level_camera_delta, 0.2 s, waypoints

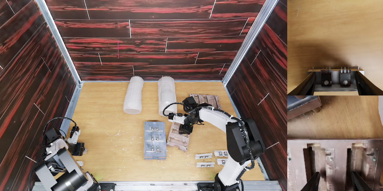R 224 846 426, -23 97 7, 35 2 94, 51. L -378 866 312, 2 94 33, 100 -1 -5, 61. Camera 890, 0 78 63, 100 1 0

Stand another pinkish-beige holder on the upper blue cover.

R500500500500500500460 L500500500500500500501
